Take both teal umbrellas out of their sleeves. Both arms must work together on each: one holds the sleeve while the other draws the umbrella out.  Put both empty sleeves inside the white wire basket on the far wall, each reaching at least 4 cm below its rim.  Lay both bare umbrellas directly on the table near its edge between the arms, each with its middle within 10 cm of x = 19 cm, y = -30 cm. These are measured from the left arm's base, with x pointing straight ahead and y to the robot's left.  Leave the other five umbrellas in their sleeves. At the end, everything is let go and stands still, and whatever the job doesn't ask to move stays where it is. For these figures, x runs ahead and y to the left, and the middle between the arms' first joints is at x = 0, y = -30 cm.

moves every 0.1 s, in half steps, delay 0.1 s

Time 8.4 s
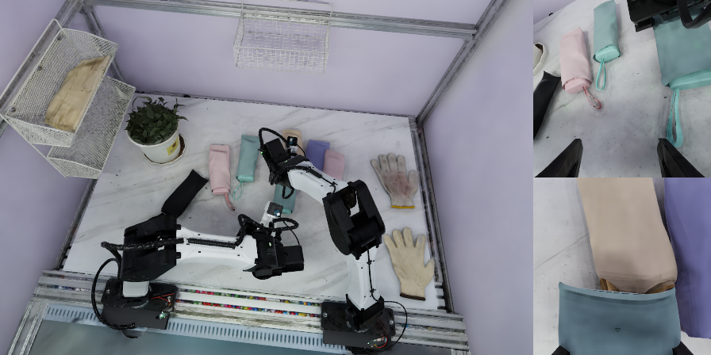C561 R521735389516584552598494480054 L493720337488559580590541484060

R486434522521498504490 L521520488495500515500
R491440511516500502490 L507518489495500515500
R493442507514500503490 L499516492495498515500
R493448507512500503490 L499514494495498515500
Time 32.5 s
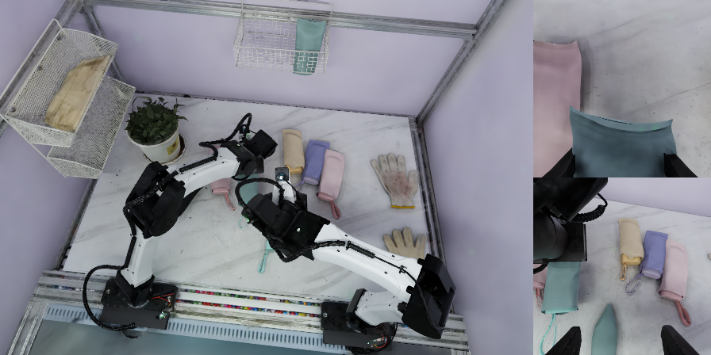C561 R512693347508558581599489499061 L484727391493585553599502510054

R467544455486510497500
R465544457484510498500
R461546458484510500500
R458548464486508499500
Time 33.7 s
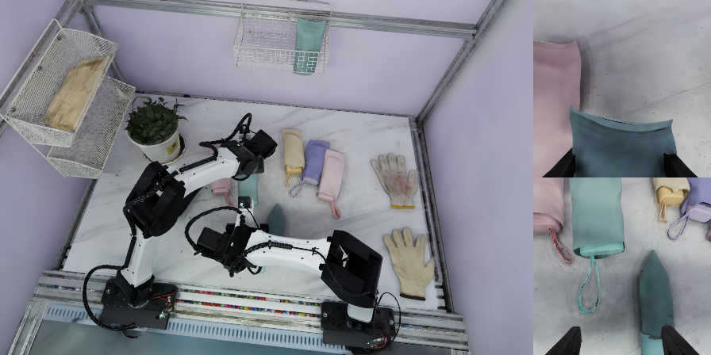C561 R492721336515571568599485494061 L484727390493585553600502510054

R472506501
R472508501
R476510500
R478508498
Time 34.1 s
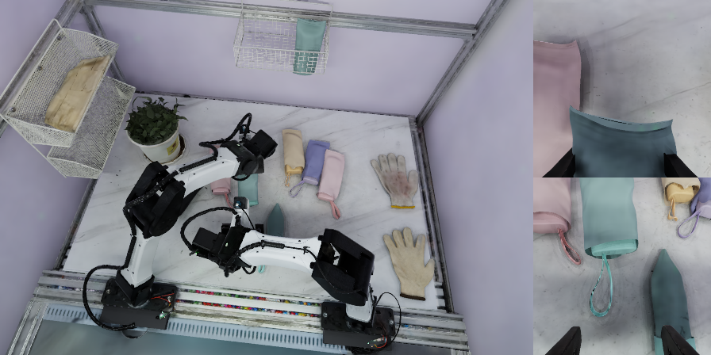C561 R489723337515571569599486493061 L484727390493585553600502510054

R478506498
R476506499
R478504498
R482500498
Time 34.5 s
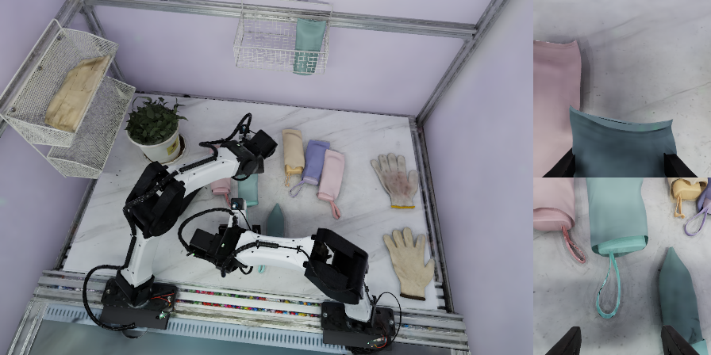C561 R487725337515571569599487493061 L484727390493585553600502510054

R488496497
R490494497
R492494497
R492494497
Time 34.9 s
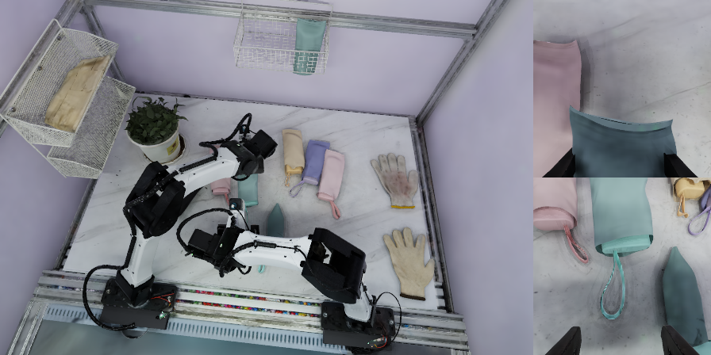C561 R486726338514571569599487493061 L484727390493585553599502510054

R494496497
hold
R504502500
R506500499
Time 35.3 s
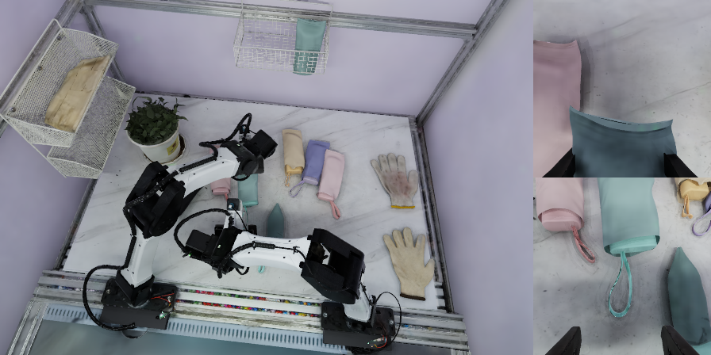C561 R484725337513571569599488494061 L484727390493585553599502510054

R506500501
R504500502
hold
hold
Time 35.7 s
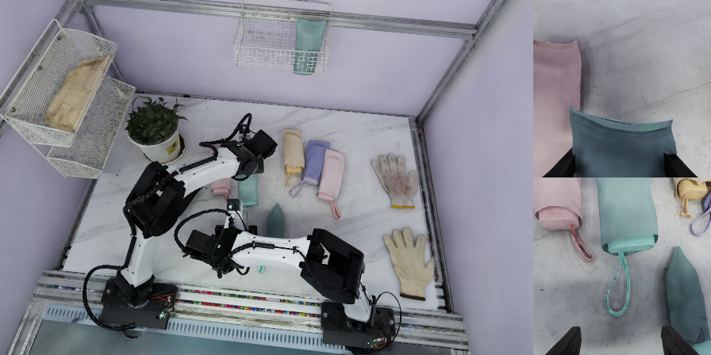C561 R484725337514571569599487494061 L484727390493585553599502510054

R501508508500506500494
R500518516500510500494
R499530526500512500491
R503534532500512500494
R508530535500510502500
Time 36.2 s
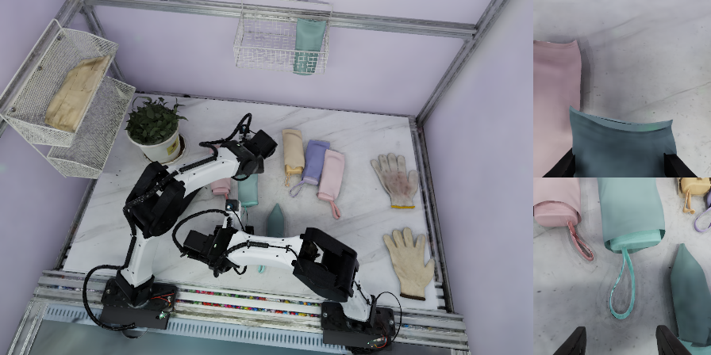C561 R484729338517571568599485491051 L484727390493585553599502510054

R501518530502508504500
R497512526503504506500
R496512523503502506500
R496512523
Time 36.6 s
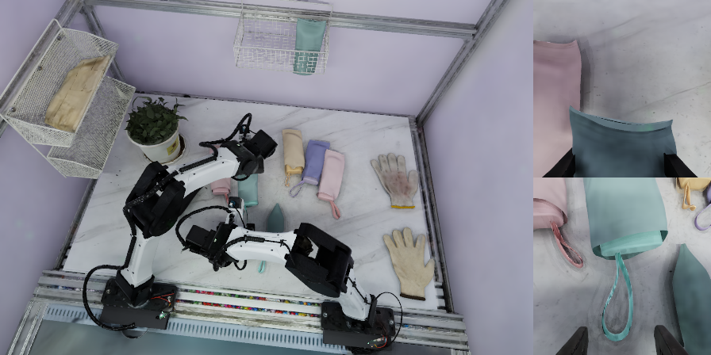C561 R485733342520571567598485488050 L484727390493585553599502510054

R500514522
R504518520
R506522519
R508520515
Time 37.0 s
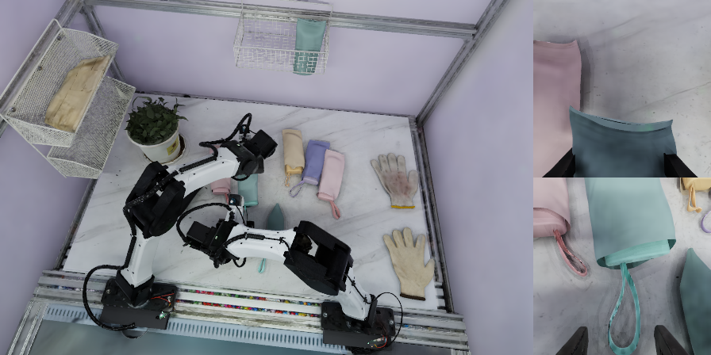C561 R484733344518571568598487487050 L484727390493585553599502510054

R509518511
R509516505
R508514503498500498494
R508514503498500498494
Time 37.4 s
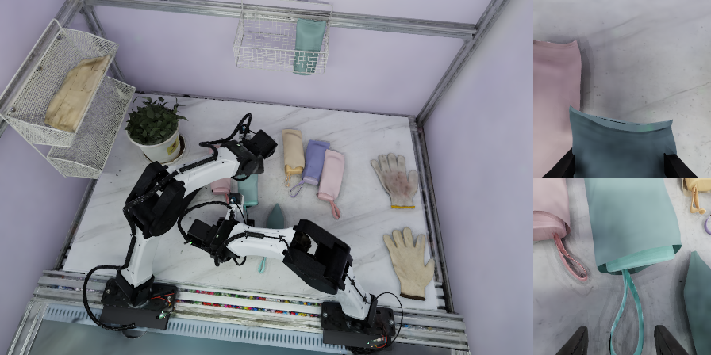C561 R484734345518571568598488487049 L484727390493585553599502510054

R508512503498500496487
R508512503498500498487
R506508501498500498487
R502504500500498500487
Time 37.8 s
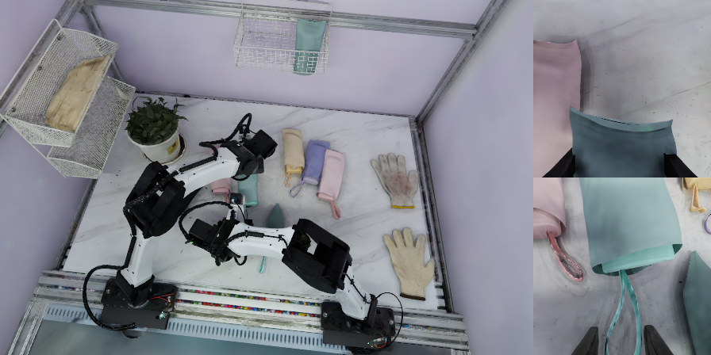C561 R485735346519571568598487486032 L484727390493585553599502510054

R498500498500498500487
R498498498500500500487
R498498498500500500488
R498498498500500502494
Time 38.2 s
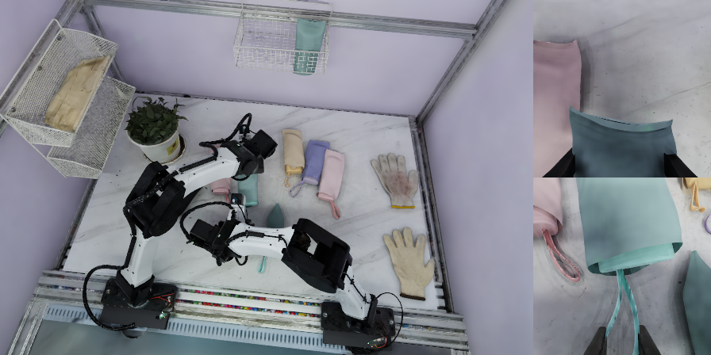C561 R486736346519571568598486487021 L484727390493585553599502510054

R498496498500500502494
R498498500500500500494
R498498500500500500504
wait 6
R499498494 L500500500488500499490
R501500488 L500500500476500497490
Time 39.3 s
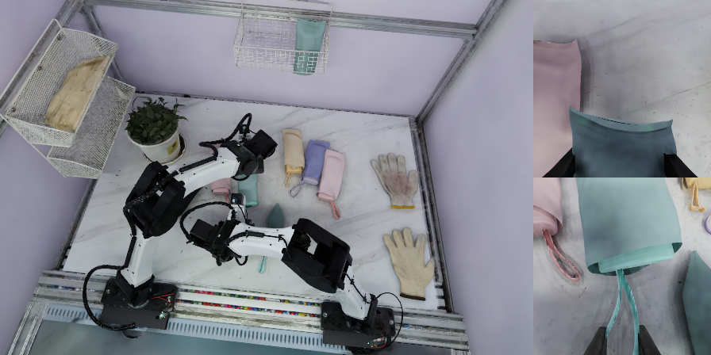C561 R486736346519571568598486487021 L484727390493585552599502510053

R503502476 L502502498463500496490
R504508459 L499502492457500494490
R505512435 L499500488455500493490
R509516413494498501500 L495498488455498493490
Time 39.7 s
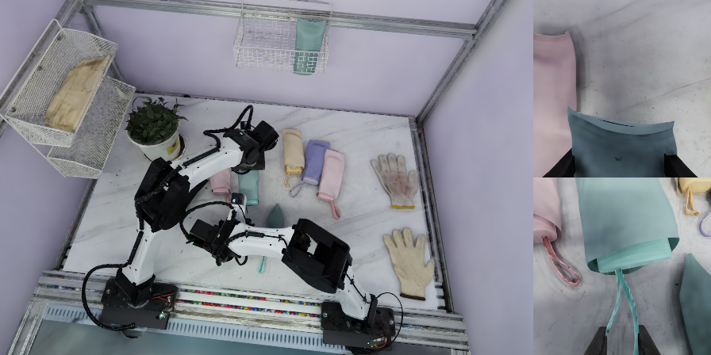C561 R486735346520569569598487485021 L485728391493591541600503509053

R513522392492496499500 L496494496457498490490
R516524384490498499500 L494490505459496490490
R514524380488498499500 L493488513475496491490
R515528378486498499500 L492486519489496491490
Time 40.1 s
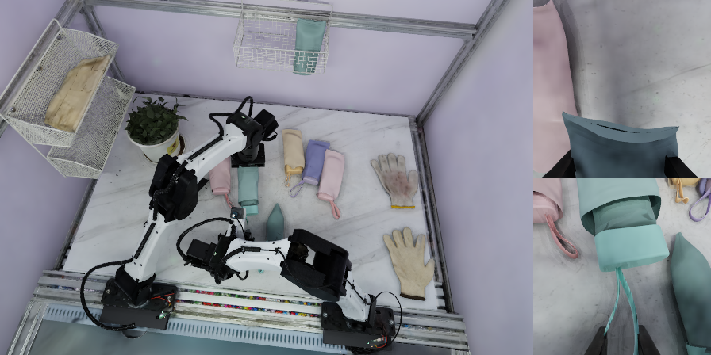C561 R486735336520566573598488484020 L485729389494599516600505508054

R517532372480498498500 L489482533505494491490
R521534371476498497500 L492476557519494492490
R522538381467498493500 L494472581529492491490
R522540387461496490500 L496470599535492490490
